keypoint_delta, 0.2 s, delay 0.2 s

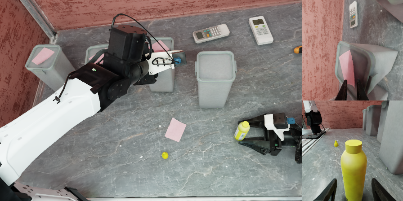R 162 661 228, -98 7 17, 17 1 99, 56. L -80 497 405, 26 62 74, 9 75 -65, 13. Camera 697, -14 87 47, 99 16 0

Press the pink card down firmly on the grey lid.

R500500500499500496501500504 L494488486505497503503489507
